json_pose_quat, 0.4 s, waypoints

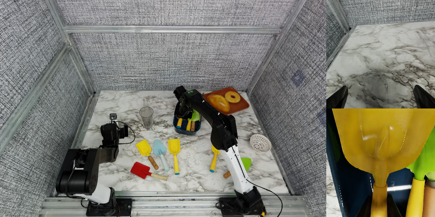R 471 -56 57, 17 9 -98, -23 -96 -13, 21. L 394 325 95, 90 14 -42, 11 -99 -11, 91. Camera -124 66 883, 63 -1 -78, -1 -100 1
{"right": {"position": [0.471, -0.056, 0.057], "rotation": [0.054, -0.988, 0.122, -0.080], "gripper": 0.021}, "left": {"position": [0.394, 0.325, 0.095], "rotation": [0.075, -0.841, -0.015, -0.535], "gripper": 0.091}}

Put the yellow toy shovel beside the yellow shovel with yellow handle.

{"right": {"position": [0.305, -0.063, 0.113], "rotation": [0.055, -0.992, 0.099, -0.046], "gripper": 0.000}, "left": {"rotation": [0.076, -0.841, -0.015, -0.535]}}
